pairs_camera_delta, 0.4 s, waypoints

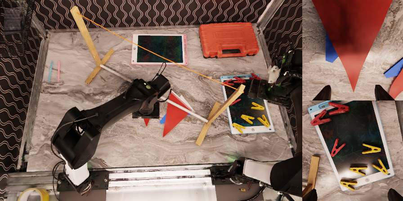R 413 -15 749, 8 15 99, 96 25 -11, 89. L -20 59 845, 0 35 94, 100 1 0, 58. Camera 866, -1 -37 -93

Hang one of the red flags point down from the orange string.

R: position x=+0 y=-17 z=+39 rotation rx=-12.4 ry=-2.7 rz=+15.9 grip=-23 | L: position x=+2 y=+18 z=+40 rotation rx=+0.5 ry=-0.1 rz=-0.4 grip=-1
